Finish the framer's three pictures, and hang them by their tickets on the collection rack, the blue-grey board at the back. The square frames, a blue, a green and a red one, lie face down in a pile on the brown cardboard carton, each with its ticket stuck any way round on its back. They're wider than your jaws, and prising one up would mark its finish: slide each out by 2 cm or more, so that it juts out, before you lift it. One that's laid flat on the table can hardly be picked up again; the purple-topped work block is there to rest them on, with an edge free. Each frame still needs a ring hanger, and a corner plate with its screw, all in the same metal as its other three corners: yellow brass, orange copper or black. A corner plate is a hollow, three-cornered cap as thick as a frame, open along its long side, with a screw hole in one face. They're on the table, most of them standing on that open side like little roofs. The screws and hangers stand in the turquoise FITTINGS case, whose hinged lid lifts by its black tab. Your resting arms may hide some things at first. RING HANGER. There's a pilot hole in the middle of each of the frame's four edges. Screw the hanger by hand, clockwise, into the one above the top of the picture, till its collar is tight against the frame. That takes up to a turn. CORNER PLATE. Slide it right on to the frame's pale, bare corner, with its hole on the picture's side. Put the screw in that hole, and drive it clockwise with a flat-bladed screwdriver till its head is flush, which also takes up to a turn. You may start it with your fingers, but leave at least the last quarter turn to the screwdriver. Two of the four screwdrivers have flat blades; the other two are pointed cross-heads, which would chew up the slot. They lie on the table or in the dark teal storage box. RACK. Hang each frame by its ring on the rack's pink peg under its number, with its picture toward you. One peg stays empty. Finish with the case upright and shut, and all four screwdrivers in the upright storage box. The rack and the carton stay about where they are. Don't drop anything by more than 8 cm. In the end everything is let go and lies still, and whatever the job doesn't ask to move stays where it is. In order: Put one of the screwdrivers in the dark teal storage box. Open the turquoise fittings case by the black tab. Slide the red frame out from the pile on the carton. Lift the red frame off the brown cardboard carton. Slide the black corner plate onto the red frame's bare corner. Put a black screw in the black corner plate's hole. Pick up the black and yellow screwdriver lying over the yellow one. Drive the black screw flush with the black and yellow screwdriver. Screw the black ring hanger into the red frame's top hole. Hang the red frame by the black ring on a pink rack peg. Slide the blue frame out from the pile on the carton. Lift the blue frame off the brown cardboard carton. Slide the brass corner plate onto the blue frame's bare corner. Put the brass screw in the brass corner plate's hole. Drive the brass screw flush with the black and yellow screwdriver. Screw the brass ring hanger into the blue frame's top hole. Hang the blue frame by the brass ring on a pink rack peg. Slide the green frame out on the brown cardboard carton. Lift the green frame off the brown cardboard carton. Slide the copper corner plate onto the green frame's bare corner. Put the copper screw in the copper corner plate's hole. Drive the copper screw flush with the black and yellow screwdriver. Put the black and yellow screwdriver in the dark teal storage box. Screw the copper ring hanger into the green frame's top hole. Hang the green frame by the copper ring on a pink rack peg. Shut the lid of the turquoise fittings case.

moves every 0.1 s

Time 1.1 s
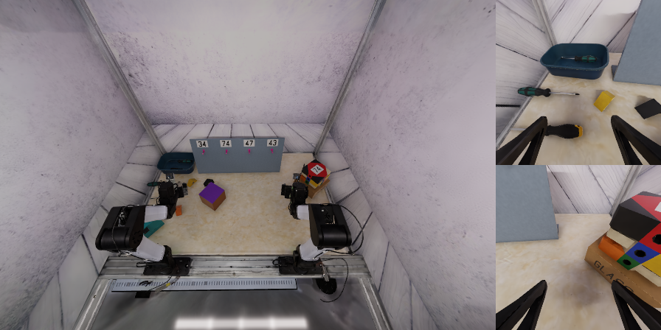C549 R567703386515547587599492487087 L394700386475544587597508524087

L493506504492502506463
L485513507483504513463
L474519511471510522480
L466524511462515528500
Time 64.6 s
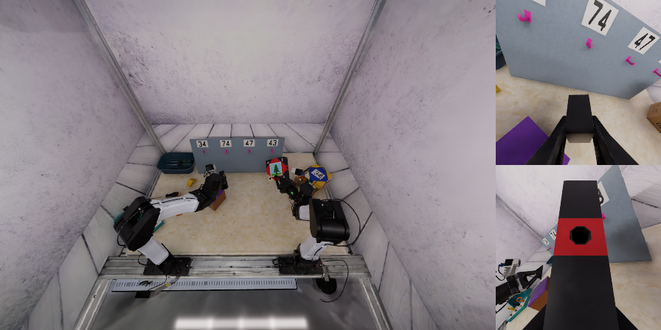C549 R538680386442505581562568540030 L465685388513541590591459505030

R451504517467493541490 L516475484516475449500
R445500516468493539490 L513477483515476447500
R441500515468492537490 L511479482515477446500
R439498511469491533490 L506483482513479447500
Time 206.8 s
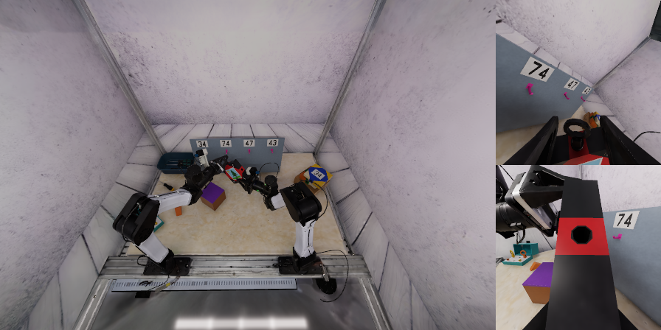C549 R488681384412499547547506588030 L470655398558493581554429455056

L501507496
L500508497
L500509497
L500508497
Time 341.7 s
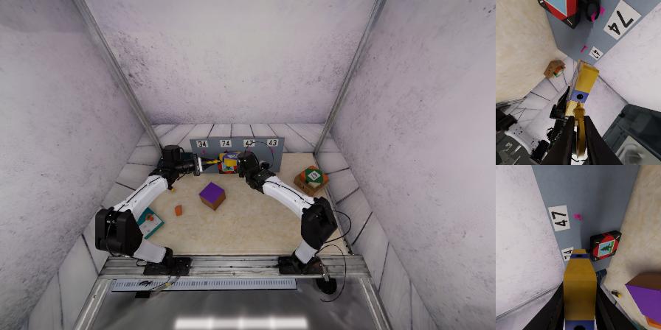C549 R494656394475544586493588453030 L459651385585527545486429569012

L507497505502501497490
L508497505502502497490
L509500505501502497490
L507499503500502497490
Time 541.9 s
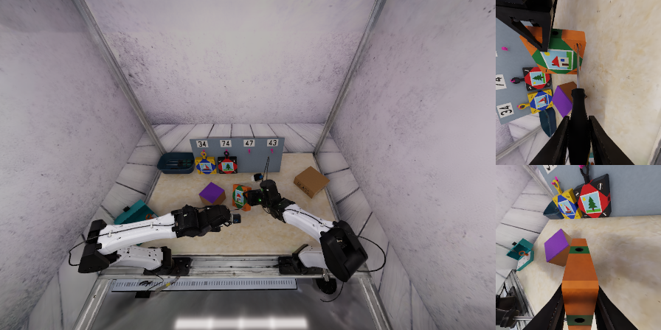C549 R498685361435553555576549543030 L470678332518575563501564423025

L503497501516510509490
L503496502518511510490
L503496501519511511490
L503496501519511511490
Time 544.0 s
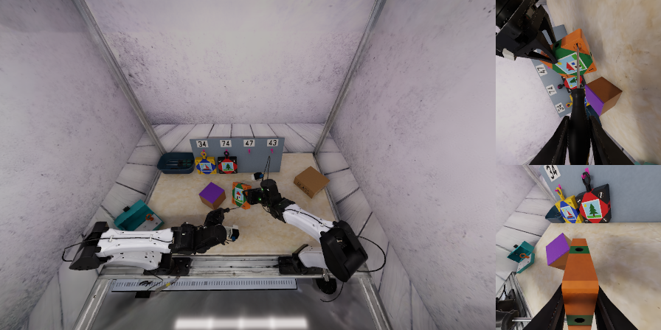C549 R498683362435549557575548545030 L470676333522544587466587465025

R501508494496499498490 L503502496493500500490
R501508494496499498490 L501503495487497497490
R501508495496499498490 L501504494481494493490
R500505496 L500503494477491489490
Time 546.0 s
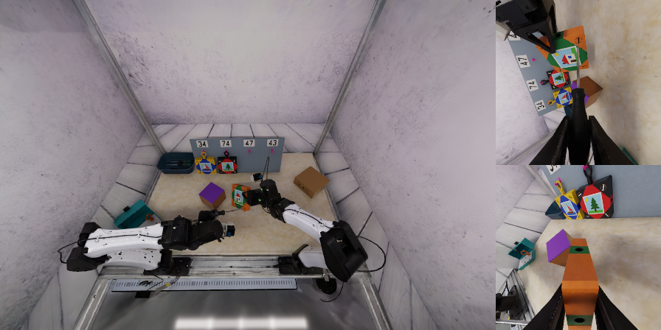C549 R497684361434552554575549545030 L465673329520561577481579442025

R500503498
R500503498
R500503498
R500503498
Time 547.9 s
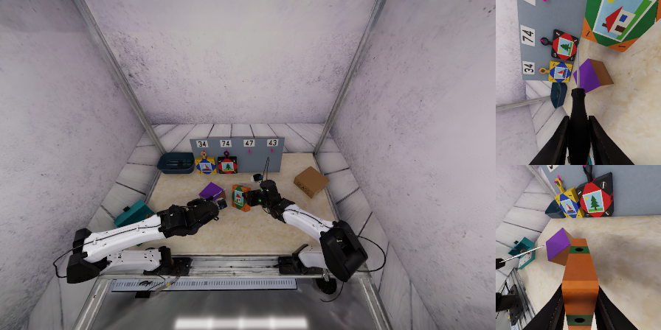C549 R497685360434552554575549545030 L450670344496559581536576446025

L473504552507457469490
L471505552509457469490
L466508552511458470490
L463509553512458470490
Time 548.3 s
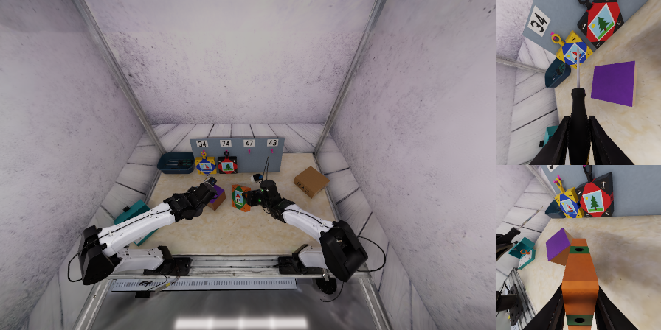C549 R497685360434552554575549545030 L438672360474557578574564477025

L457512554514458470490
L454515555515458470490
L448521554516459471490
L445525554516460472490
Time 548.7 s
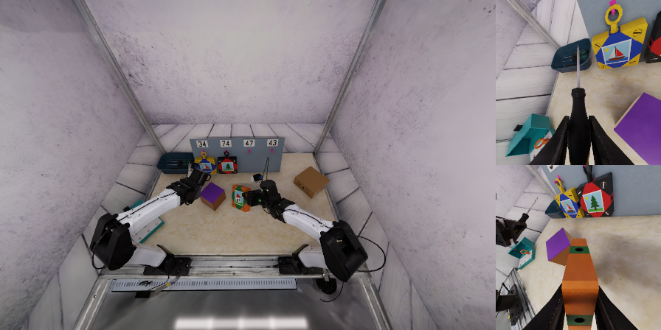C549 R497685360434552554575549545030 L419678376453556568587543524025

L441531551516463473490
L439534549517464474490
L438539543517467476490
L438543540517469478490
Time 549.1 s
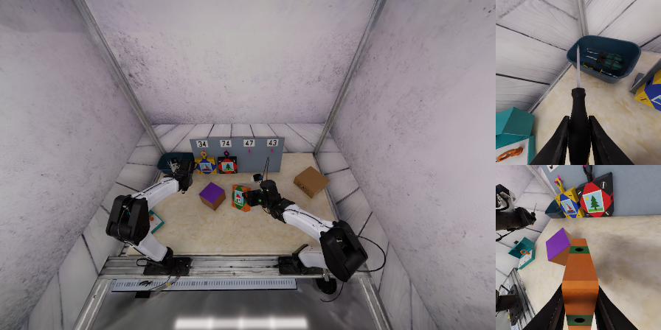C549 R497685360434552554575549545030 L396688390440559554575520563025

L441546533516472481490
L444548528514475484490
L458546521512482488490
L470543516510488491490
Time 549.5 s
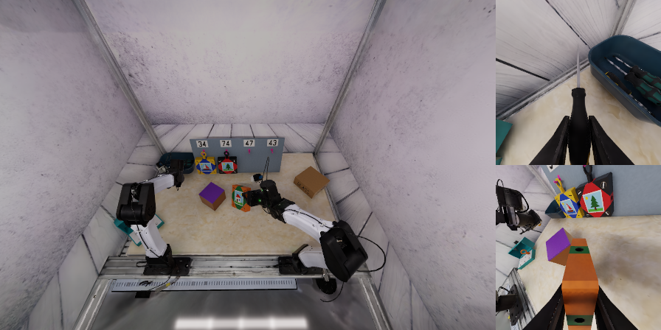C549 R497685360434552554575549545030 L377702396434561543556503583025

L487542508504494494490
L497544501500498496490
L502536498498501497490
L503528495497501497490
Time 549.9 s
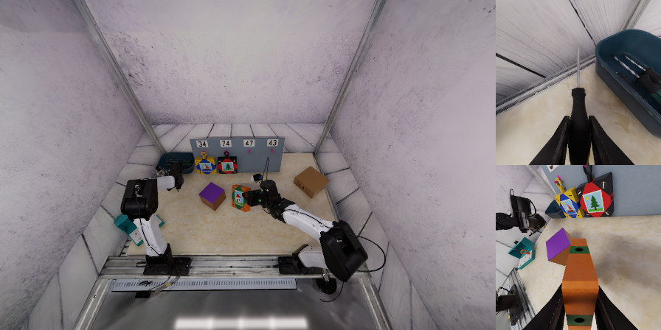C549 R497685360434552554575549545030 L374710398433561542552499585025

L503519496497501497490
L503516497497501497490
L503517496497501498490
L503516496497501498490
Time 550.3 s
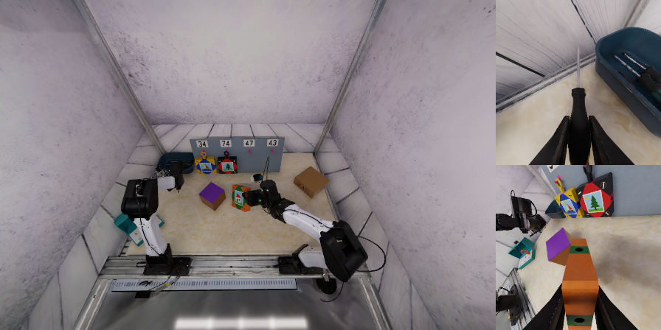C549 R497685360434552554575549545030 L374711398434562542553498585025

L503515496497501498490
L502512496497501498490
L501507497
L500503498
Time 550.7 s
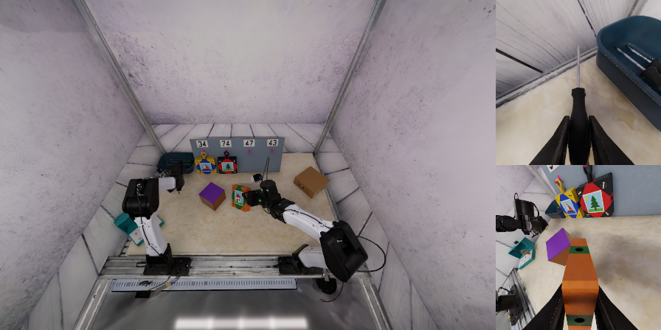C549 R497685360434552554575549545030 L375714397435564542553499585025

hold
hold
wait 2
L499504500
L499508501
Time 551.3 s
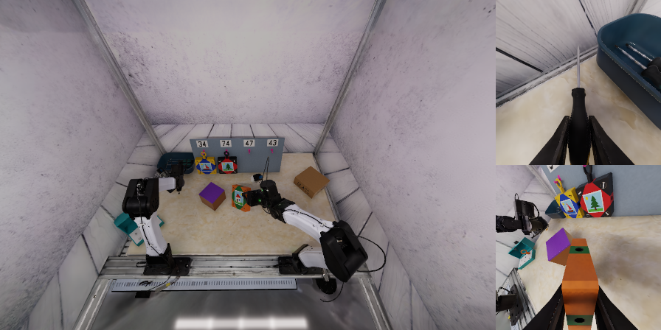C549 R497685360434552554575549545030 L375715397436564542554499584025

L500511501
L499509501
L499508500
L499506501
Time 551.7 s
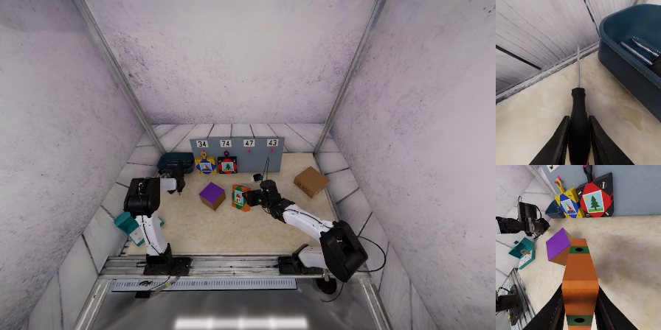C549 R497685360434552554575549545030 L375718397436565541554500584025

L499508501
L499509500
L499508500
L499504500
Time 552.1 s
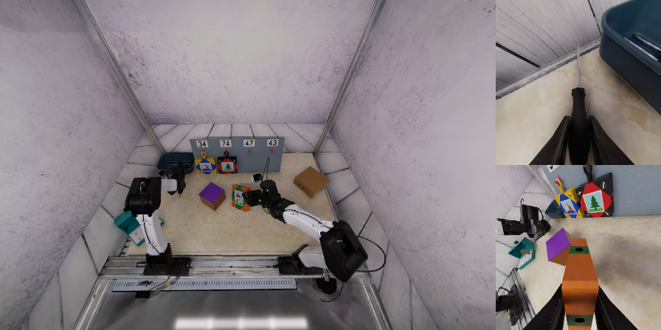C549 R497685360434552554575549545030 L375721397436565541554500584025

hold
L499500501501500501526
L499500501500500501526
L499500500500500501523
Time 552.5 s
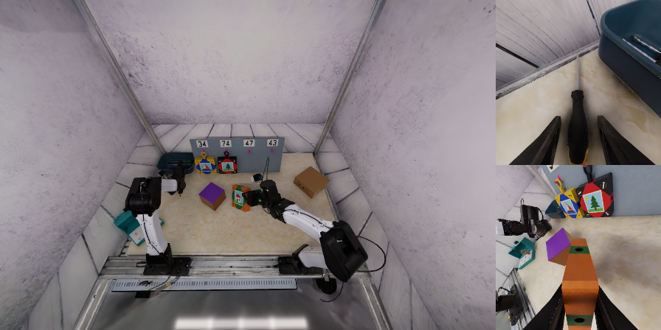C549 R497685360434552554575549545030 L375721397436564542554498584049

hold
hold
L499502498
L499501498
L499501499
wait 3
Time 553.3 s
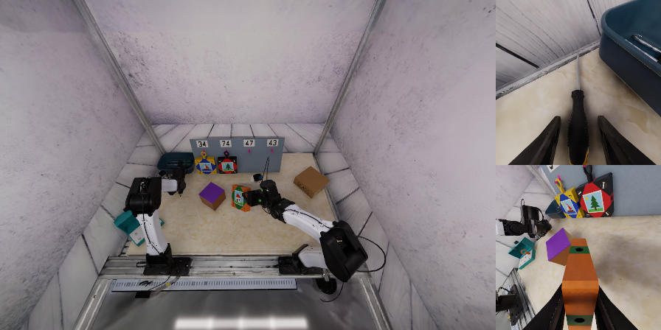C549 R497685360434552554575549545030 L375721397435564542554499584049

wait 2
L500491499
L500483498499500500500
L500475497
L500465499500500500500
L502462499497501497500
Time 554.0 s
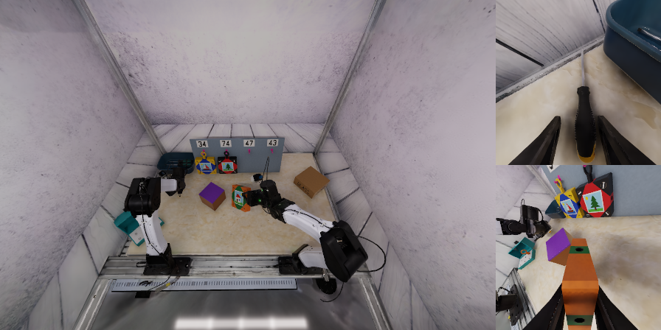C549 R497685360434552554575549545030 L375719395435566538554504584049

L504464498494502495500
L504477494485503489500
L506490489477504483500
L507494489474504476500
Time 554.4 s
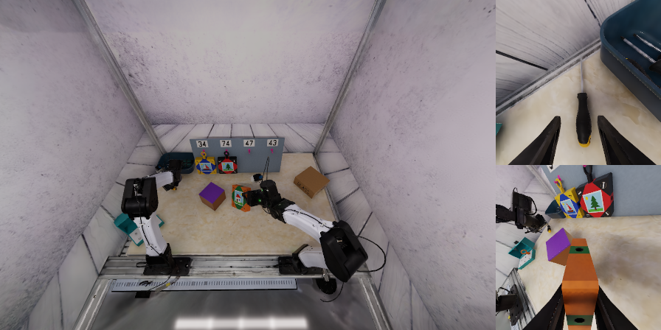C549 R497685360434552554575549545030 L374711396441574531555509583049

L509498487473503472500
L514505484473502467500
L518506481473501463500
L519503482477499462500
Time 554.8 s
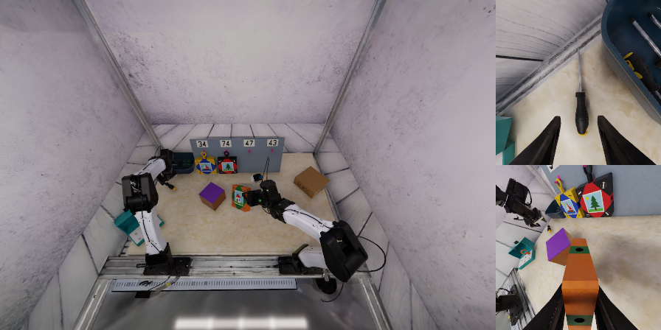C549 R497685360434552554575549545030 L372709399463592515557509582049

L519499484480497462500
L518498485484497466500
L516498486487497470500
L514499487490497477500
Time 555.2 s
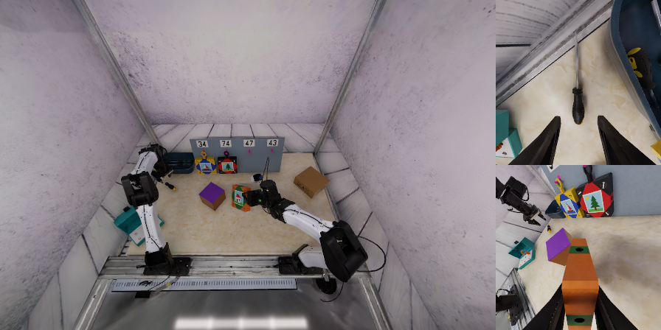C549 R497685360434552554575549545030 L371708400489599505555502584049

L511499491493498483500
L512498492495499488500
L512498493497500491500
L512498493497500493500
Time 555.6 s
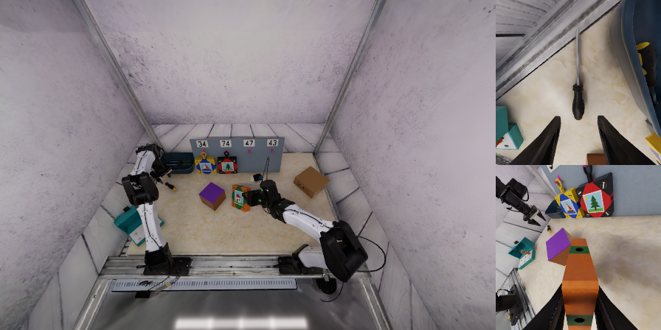C549 R497685360434552554575549545030 L372708399497600501554501584050

L510498495498500494500
L509497495498500495500
L508497496499500495500
L506498497499500496500
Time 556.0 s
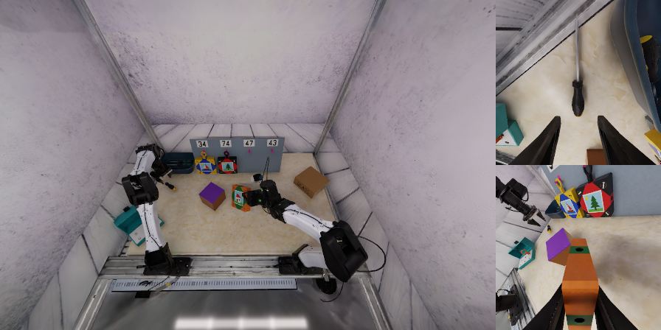C549 R497685360434552554575549545030 L373708398500600500554500584050

L505499498
L502499499
hold
hold
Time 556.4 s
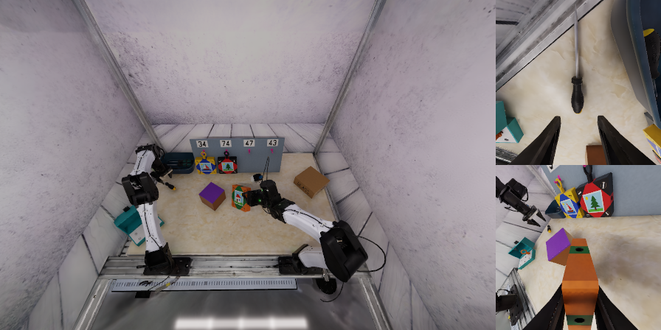C549 R497685360434552554575549545030 L375707398502600500554499584050

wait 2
L501508502
L504516503501500501500
L504523503
L505527503
L502514507504500502500
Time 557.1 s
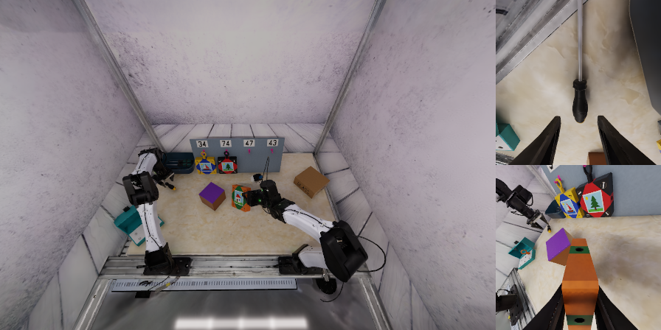C549 R497685360434552554575549545030 L375715396503600497554501584050

L501511510505500502500
L501510509505500502500
L502510508504500502500
L502508506503500502500
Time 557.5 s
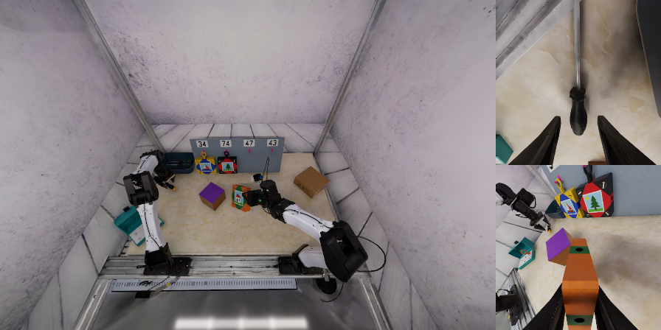C549 R497685360434552554575549545030 L375719397502600499554500584050

L503506505503500501500
L503507503
L504508500500500501500
L504507500
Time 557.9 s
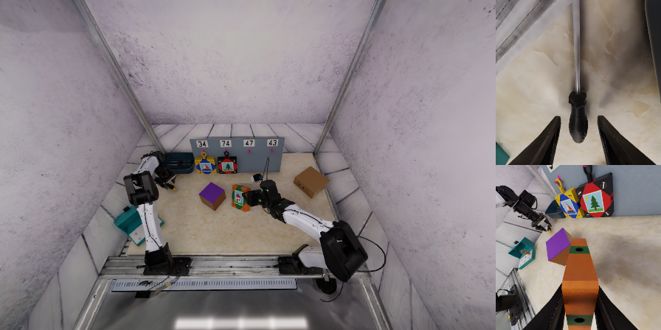C549 R497685360434552554575549545030 L375721397502600499554500584050

L504506500
L504506500
L504503501
L503499503
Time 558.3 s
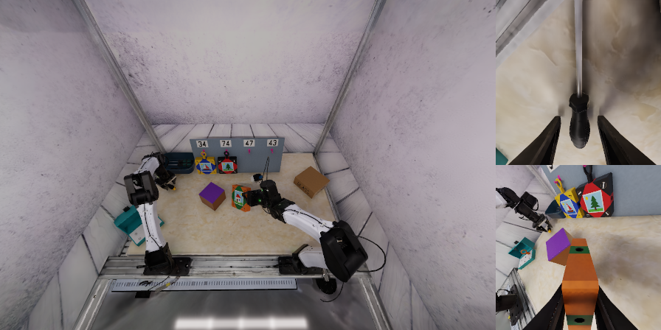C549 R497685360434552554575549545030 L375723397502600499554500584050

L503499503
L503499502
L503499502
L503498501
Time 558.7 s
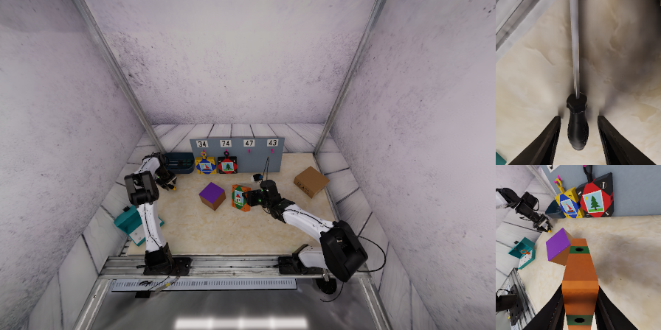C549 R497685360434552554575549545030 L376723397502600499555500584050

L501497502
L499496501
L498495501
L498495501
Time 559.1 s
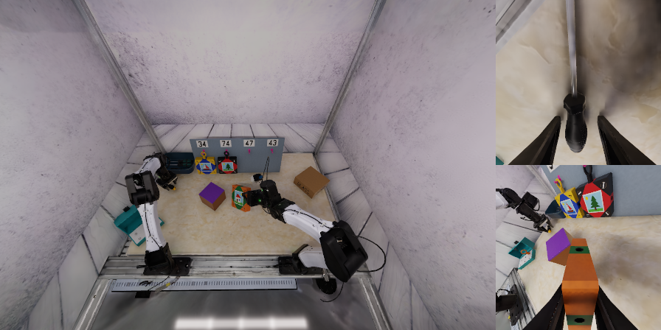C549 R497685360434552554575549545030 L376724397501600499554500584050

L499495500
L499495501
L499495501
L499495501501500500460
L499495501501500500460
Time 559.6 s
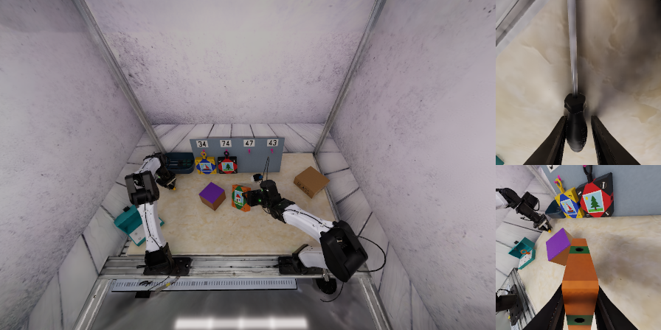C549 R497685360434552554575549545030 L376724397501600499554500584028

L499496501500500500469
L500497501500500499476
L500498501500500499476
L500498501500500500476
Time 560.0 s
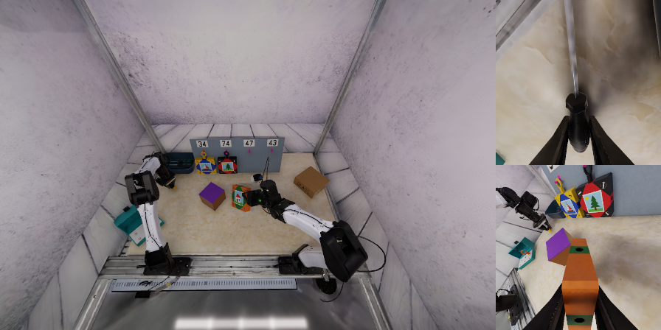C549 R497685360434552554575549545030 L376723397501600499554500584025

hold
hold
hold
hold
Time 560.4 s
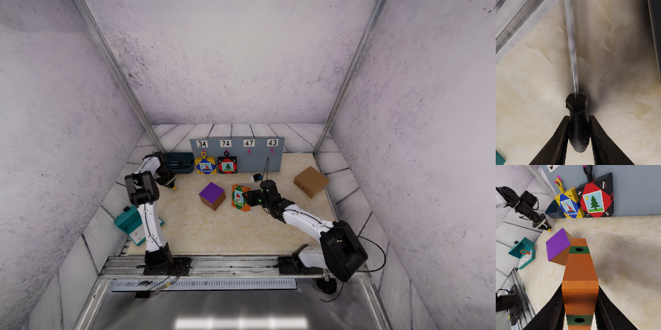C549 R497685360434552554575549545030 L376722398501600500554500584025

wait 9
L501492498
L501483497499500499490
L501474496
L501467495498500499490
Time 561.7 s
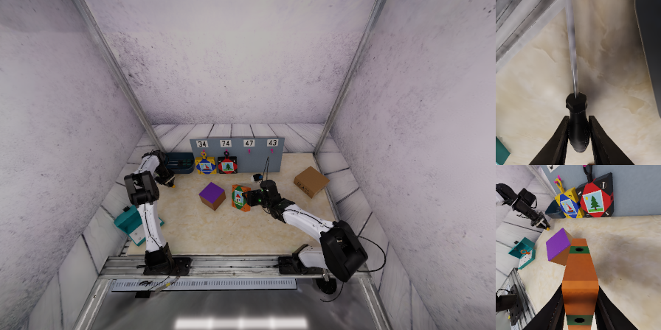C549 R497685360434552554575549545030 L376718398501600499554500584025

L504461488495500498490
L506455481492500497490
L504454487495499498490
L502458493498497499490
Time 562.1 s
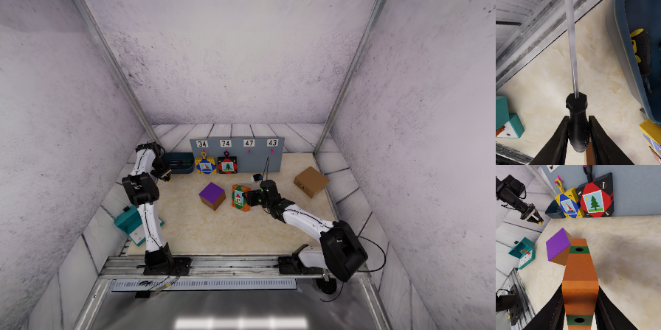C549 R497685360434552554575549545030 L376702398501600501554499584025

L505471514506489501490
L508485532513482503490
L514496553521475500490
L521497572529472498490
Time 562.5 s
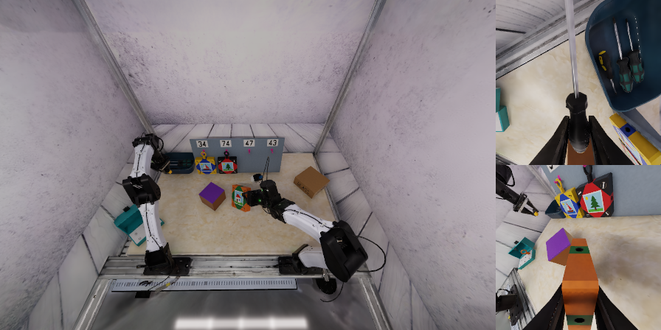C549 R497685360434552554575549545030 L378691407497599517539486591025

L519495587536472493490
L515494594540473488490
L506499587536476486490
L501508579532480485490
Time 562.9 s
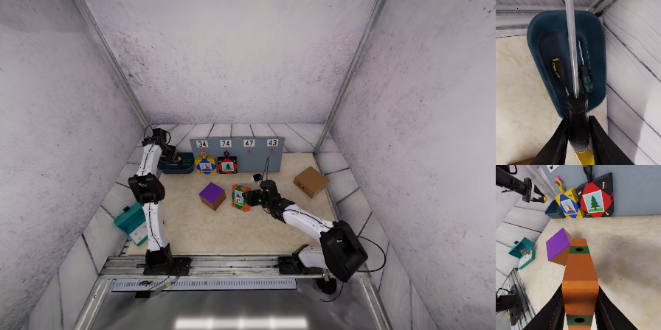C549 R497685360434552554575549545030 L384688430496588548515453587025

L500518559522486488490
L502521543515491490490
L502517527509495494490
L501513519506497496490
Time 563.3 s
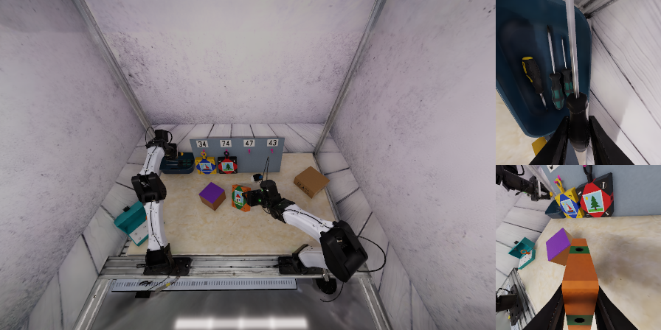C549 R497685360434552554575549545030 L384691439498581559501441581025

L501512514504499498490
L500513511
L500515510
L500515510
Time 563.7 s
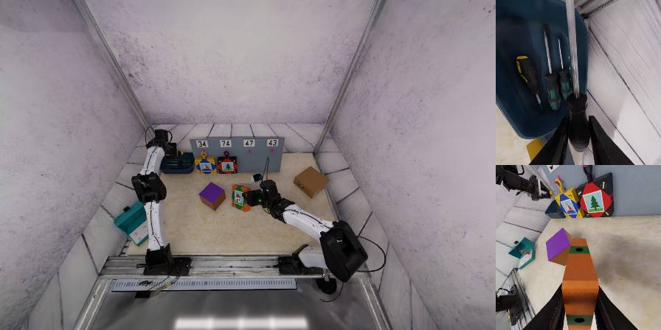C549 R497685360434552554575549545030 L384691441498580561499439580025

L501514508
L500511505
L500505503
L500498502
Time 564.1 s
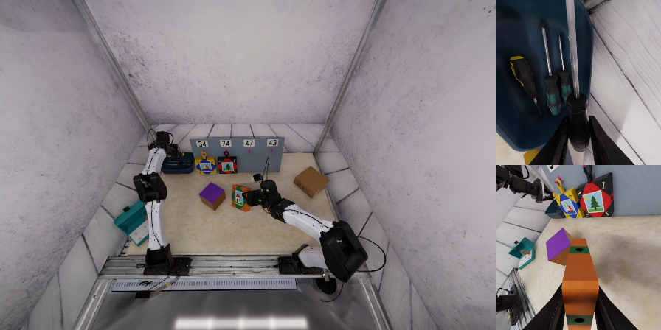C549 R497685360434552554575549545030 L384695442499580560499440580025

L500496501
L500497500
L500497500
L500497499
L500498499
L500498499
L500498499
L500498499
L500498499
L507510498497500500490
L514521496494500499490
